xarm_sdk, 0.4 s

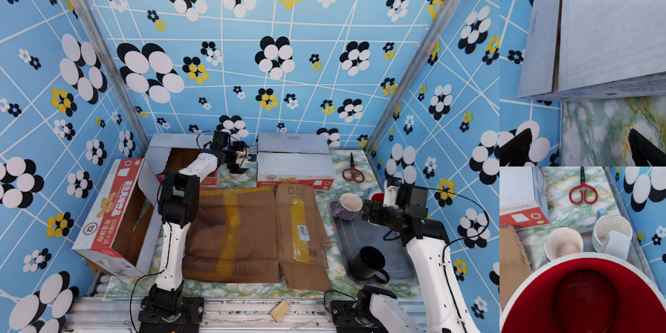R 266 -363 207, 63 -15 -77, -22 -97 1, 84. L 572 83 117, 49 -65 -59, -76 2 -65, 92. Camera -124 62 886, 64 1 -76, 2 -100 1
right.set_servo_cartesian([265.6, -363.4, 207.0, 179.5, -40.1, -12.6])
right.set_gripper_position(775)
left.set_servo_cartesian([571.9, 82.9, 116.7, -132.2, -28.6, -119.6])
left.set_gripper_position(846)

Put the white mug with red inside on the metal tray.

right.set_servo_cartesian([266.3, -452.6, 134.9, 178.8, -43.7, -23.4])
right.set_gripper_position(399)
left.set_servo_cartesian([572.0, 82.8, 116.9, -132.1, -28.5, -119.7])
left.set_gripper_position(850)
